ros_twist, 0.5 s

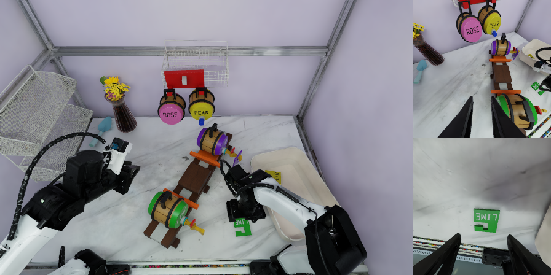R 171 -190 65, -4 3 -100, 10 -99 -3, 74. L 251 169 287, 73 -38 -56, -46 -89 0, 29. Camera -126 -55 884, 64 -1 -77, -2 -100 0

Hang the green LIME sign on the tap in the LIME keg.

right_twist: {linear: {x: 0.003, y: -0.001, z: 0.002}, angular: {x: 0.01, y: 0.00, z: 0.01}}
right_gripper: {position: 0.075}
left_twist: {linear: {x: -0.014, y: 0.035, z: 0.016}, angular: {x: -0.01, y: 0.00, z: 0.00}}
left_gripper: {position: 0.030}
